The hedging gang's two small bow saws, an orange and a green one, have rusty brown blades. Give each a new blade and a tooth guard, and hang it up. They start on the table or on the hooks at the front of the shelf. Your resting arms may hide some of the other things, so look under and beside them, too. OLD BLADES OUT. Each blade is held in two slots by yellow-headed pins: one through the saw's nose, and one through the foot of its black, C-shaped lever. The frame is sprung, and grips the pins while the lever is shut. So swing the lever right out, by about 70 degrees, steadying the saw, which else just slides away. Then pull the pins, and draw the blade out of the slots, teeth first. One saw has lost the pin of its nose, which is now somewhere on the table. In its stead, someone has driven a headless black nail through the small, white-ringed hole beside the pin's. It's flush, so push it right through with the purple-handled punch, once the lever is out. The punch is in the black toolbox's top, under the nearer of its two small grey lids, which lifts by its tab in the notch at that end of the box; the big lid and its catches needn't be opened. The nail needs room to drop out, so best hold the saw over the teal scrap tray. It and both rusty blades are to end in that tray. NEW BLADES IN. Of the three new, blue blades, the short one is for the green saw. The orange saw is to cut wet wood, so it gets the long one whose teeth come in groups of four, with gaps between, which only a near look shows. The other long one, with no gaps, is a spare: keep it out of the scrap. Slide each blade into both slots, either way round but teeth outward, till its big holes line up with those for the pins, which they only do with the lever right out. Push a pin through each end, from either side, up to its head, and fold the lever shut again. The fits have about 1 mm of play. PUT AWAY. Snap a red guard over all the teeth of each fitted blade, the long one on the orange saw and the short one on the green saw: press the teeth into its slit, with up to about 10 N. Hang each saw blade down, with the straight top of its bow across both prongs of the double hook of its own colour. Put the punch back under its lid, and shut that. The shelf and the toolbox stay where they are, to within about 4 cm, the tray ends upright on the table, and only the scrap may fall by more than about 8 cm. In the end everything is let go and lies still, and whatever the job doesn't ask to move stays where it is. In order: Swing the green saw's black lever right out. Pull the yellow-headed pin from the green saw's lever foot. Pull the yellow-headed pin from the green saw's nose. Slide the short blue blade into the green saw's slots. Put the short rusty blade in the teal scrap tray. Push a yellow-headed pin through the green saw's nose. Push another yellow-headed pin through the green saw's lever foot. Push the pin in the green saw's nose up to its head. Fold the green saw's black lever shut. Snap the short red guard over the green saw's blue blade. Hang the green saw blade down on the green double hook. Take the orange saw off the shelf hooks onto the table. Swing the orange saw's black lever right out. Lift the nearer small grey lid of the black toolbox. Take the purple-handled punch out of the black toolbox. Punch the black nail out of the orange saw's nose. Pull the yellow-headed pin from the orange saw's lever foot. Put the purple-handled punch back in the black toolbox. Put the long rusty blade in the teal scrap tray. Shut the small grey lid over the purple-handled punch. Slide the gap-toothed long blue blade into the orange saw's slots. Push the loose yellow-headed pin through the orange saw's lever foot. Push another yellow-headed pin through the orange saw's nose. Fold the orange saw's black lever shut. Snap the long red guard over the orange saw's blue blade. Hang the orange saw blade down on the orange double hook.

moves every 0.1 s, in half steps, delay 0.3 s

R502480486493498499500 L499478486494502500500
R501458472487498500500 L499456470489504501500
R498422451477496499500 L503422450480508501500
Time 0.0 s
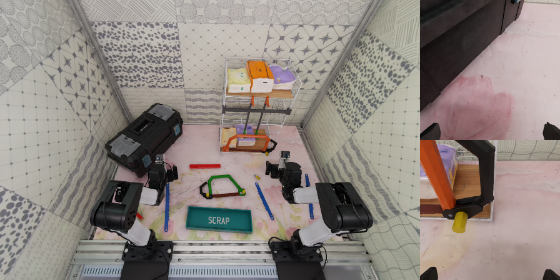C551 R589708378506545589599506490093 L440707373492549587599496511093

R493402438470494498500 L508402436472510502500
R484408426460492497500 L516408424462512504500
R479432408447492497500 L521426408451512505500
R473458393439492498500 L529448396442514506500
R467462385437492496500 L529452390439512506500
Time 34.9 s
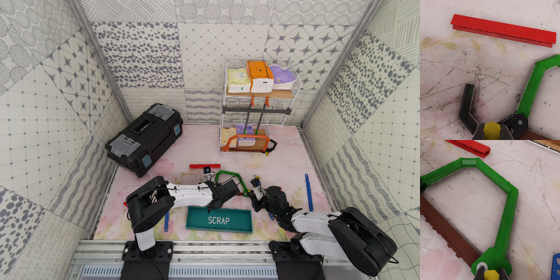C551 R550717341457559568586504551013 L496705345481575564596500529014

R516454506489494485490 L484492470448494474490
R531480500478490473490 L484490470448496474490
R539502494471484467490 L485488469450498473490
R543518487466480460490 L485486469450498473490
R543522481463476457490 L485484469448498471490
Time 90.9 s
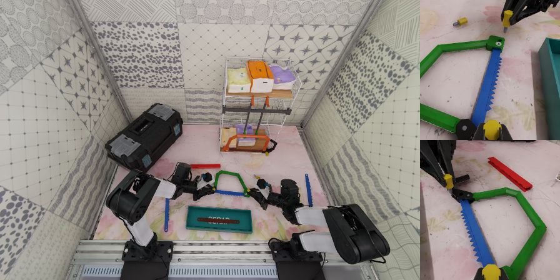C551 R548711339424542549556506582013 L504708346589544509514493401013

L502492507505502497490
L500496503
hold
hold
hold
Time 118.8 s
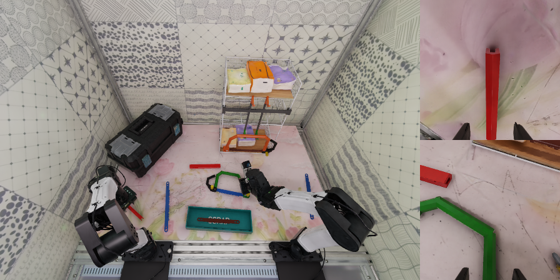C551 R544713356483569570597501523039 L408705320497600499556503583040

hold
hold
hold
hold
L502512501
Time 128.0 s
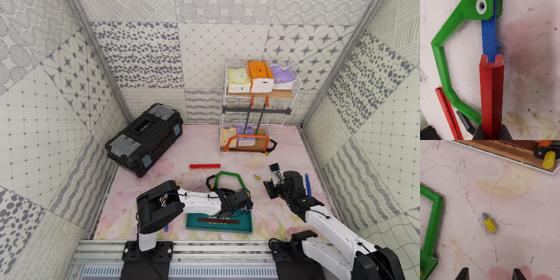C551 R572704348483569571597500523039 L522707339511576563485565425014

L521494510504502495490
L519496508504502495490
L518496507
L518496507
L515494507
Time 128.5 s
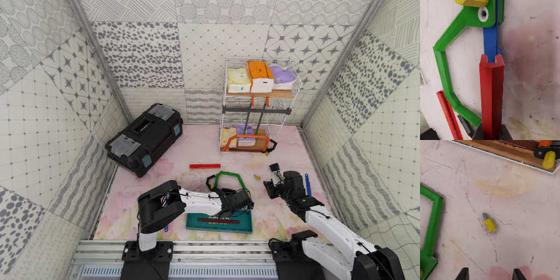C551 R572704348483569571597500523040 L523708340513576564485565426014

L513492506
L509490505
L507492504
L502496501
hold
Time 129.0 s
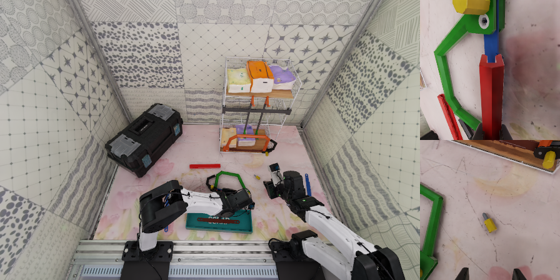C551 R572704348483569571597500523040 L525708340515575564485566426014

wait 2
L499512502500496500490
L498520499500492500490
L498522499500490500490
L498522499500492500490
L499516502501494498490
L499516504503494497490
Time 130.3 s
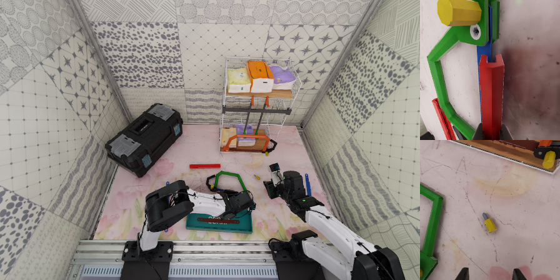C551 R572704348483569571597500523040 L526712340513575565487567427014

L487512500
L486512498
L484512497
L486512498
L490508499
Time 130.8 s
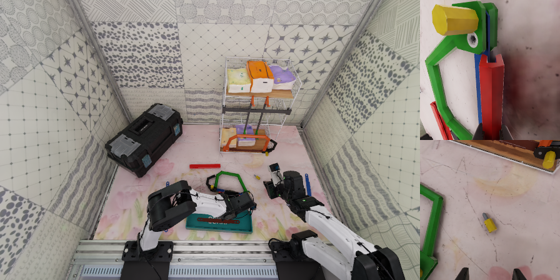C551 R572704348483569571597500523040 L527713341514574566488567427014

L494504500
L496504499
L496504499
L496502499
L496502499
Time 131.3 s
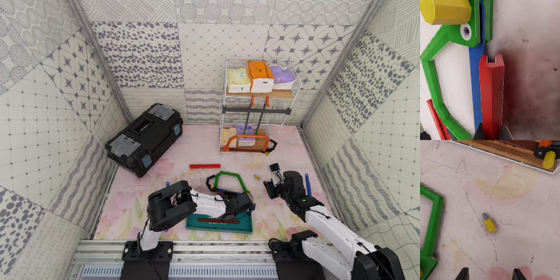C551 R572704348483569571597500523040 L526715340513574566489567427014

L496502499
L497502497
L497502497
L496502499
L497502500
L496502499
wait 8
L505492504501500498514
L512480510505500494511
L513480509505500494509
L518478510506500490500
L517476504505500491500
L514472499504500493500
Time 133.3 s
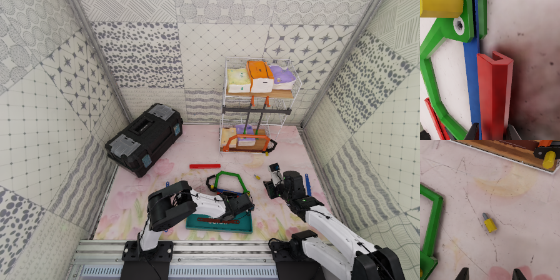C551 R572704348483569571597500523040 L525715340512574566488567427025

L509468489502500494500
L504466480501500496500
L506460481490500497500
L506458484479500497500
L513456498466498497500
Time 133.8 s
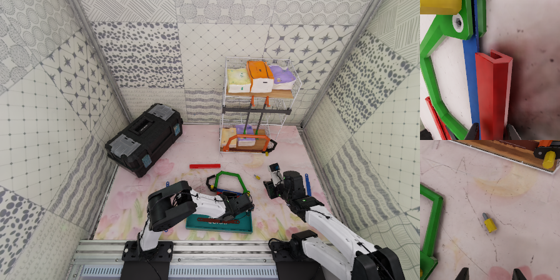C551 R572704348483569571597500523040 L525715340511574566487567427024

L520452507456498496500
L521448515450496494500
L516456512446498498500
L511472502442502503500
L508484494438504507500
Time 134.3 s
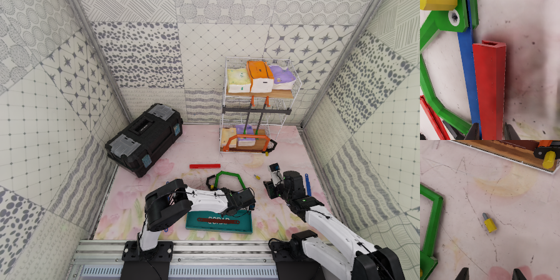C551 R572704348483569571597500523040 L524710339507584554484554417024

L505488491437504509500
L503482490438504507500
L502492486451504505540
L500502482465504501540
L500510482474504499530
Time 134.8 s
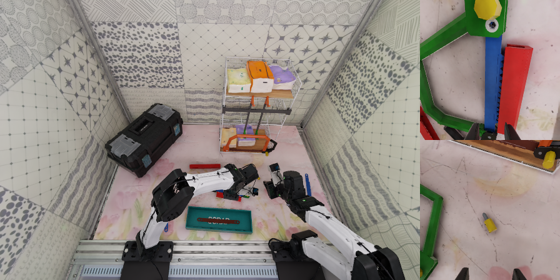C551 R572704348483569571597500523040 L527705345503597526486526404024

L508510488480504496510
L516508500484502494505
L518500507488500492500
L519494508492500491500
L519490506495500490500
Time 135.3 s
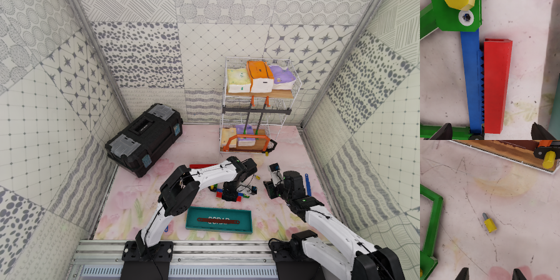C551 R572704348483569571597500523040 L525708344497600507484506401072

L519488506498500490500
L519488506498500490500
L518488507498500490500
L516490506498500490500
L510494506498500493500
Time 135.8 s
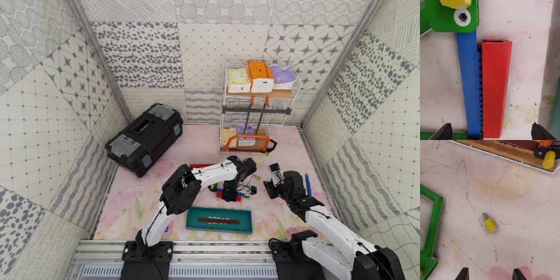C551 R572704348483569571597500523040 L525709344497600504484503401072

L506498502
L506498502
hold
hold
hold
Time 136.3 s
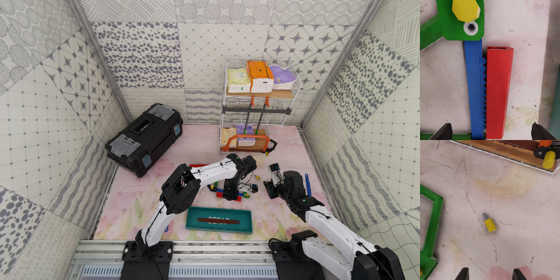C551 R572704348483569571597500523040 L527708344501600502485503401072

hold
L500514503
L500526503502502501500
L500538503
L494544500499504504500
L491538498
L489532498
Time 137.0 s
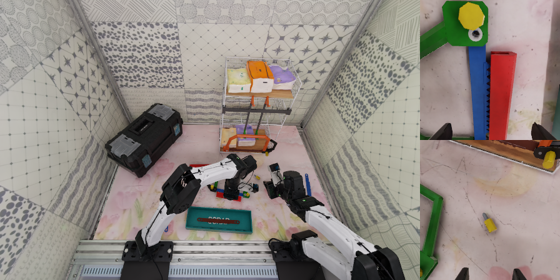C551 R572704348483569571597500523040 L528708345502600503484503401072

L490528499
L490528499
L490528499
L489530498
L487530497
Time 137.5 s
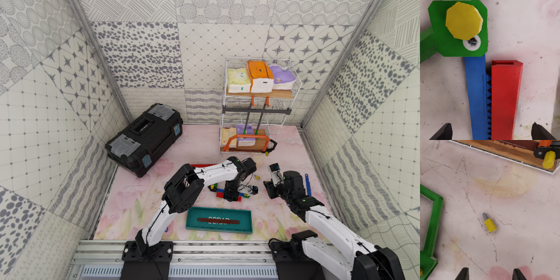C551 R572704348483569571597500523040 L529714345502600503482503402072

L487524497
L487518497
L489514498
L487512497
L485512495
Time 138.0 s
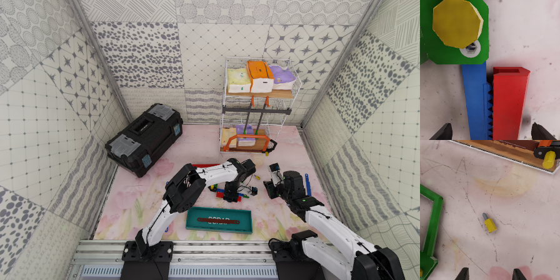C551 R572704348483569571597500523040 L529717346502600503482503402072

L485512495
L488510495
L493504499
L497502500
hold
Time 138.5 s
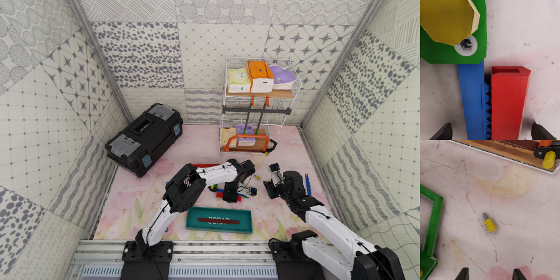C551 R572704348483569571597500523040 L528718345501600503482503402072

hold
L497500500502500501495
L497502500502500501495
L499500502502500501492
L502498501501500498492
L502498501501500498492
L502498501501500498492
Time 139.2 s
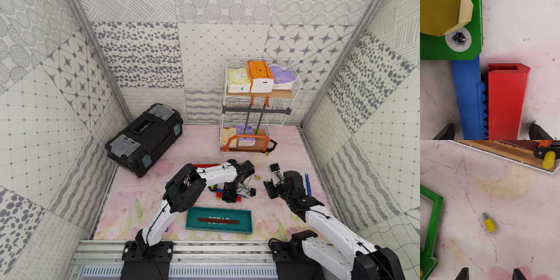C551 R572704348483569571597500523040 L527719345500600502482502402067

L500498500500500500492
L500496500500500500492
L501496498500500500492
L500496500500500500492
L500496500500500500492
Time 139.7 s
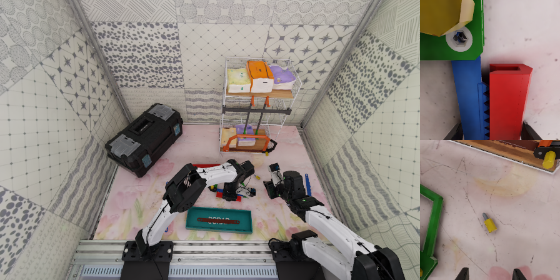C551 R572704348483569571597500523040 L527719345500600503482503402052

L501496498500500500492
L501496498500500500492
L501496498500500500492
L501496498498500499492
L501498498498500499492
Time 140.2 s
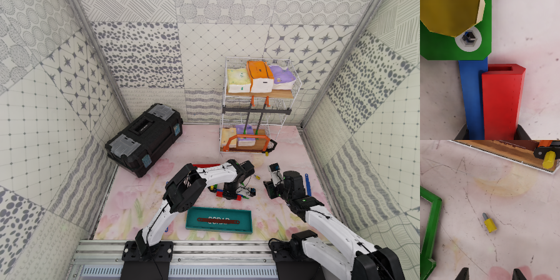C551 R572704348483569571597500523040 L527719345500600503482503402038

L503498500498500499492
L503496500500500500492
L503496500498500499495
L503498500498500499506
hold
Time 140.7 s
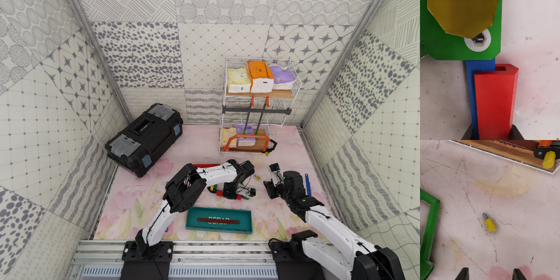C551 R572704348483569571597500523040 L527719345500600503482503402029

hold
hold
hold
hold
hold
